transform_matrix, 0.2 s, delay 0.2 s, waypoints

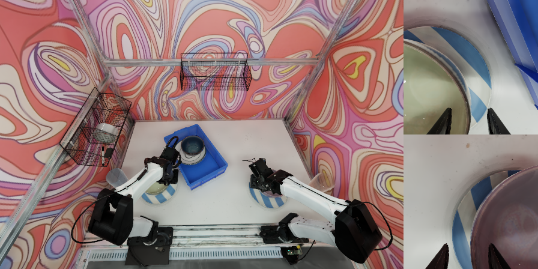R 227 -218 70, 41 -6 -91, -16 -99 -1, 39. L 246 236 77, 22 6 -97, -1 -100 -7, 40. Camera -128 66 890, 64 0 -77, -1 -100 -1
right matrix: 0.898 -0.161 0.409 0.227 -0.152 -0.987 -0.055 -0.218 0.412 -0.012 -0.911 0.070; gripper: 0.039
left matrix: 0.976 -0.013 0.216 0.246 -0.028 -0.998 0.065 0.236 0.214 -0.069 -0.974 0.077; gripper: 0.040

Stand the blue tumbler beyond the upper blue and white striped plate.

right matrix: 0.872 -0.251 0.420 0.215 -0.224 -0.968 -0.115 -0.239 0.436 0.006 -0.900 0.101; gripper: 0.040
left matrix: 0.980 -0.013 0.200 0.232 -0.029 -0.997 0.076 0.258 0.198 -0.080 -0.977 0.107
